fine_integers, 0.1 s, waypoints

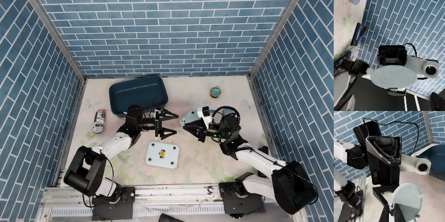R 244 -48 241, 24 97 -4, 89 -23 -40, 4. L 257 1 239, -4 -100 -7, 39 -8 92, 87. Camera -112 43 980, 51 -1 -86, -4 -100 -1
24357,-4802,24097,-15407,-7578,-10676,425,25714,121,23870,16241,2989,-3459,8698

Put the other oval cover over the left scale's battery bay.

24349,-4805,23960,-15491,-7630,-10597,50,26377,-2333,23679,16228,3144,-3332,8740
